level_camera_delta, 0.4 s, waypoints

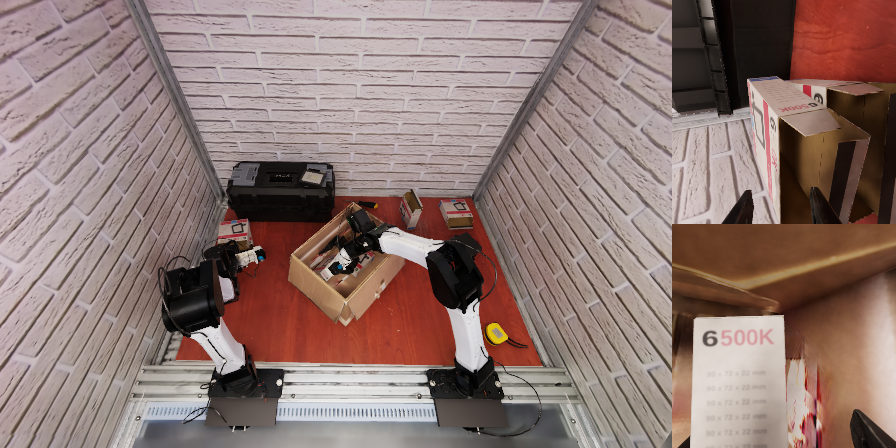R -11 803 482, -75 66 -5, -58 -61 54, 76. L -352 808 542, -16 37 92, 6 93 -36, 35. Camera 893, 1 78 63, 100 -2 0

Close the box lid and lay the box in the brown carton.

R517538485475501471513 L500500500500500500499
